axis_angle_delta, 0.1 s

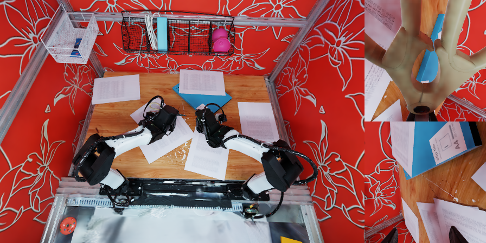R 351 -61 135, 78 24 -58, -57 -12 -81, 51. L 351 71 133, 76 -23 -61, 60 -11 79, 15. Camera -121 23 939, 47 0 -88, 3 -100 2

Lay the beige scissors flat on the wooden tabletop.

right position: 0.2 1.0 2.9; rotation: 0.77 -0.63 0.07 6.6; gripper: 5.0
left position: 1.6 -1.9 3.5; rotation: -0.51 -0.83 0.22 8.7; gripper: 0.1
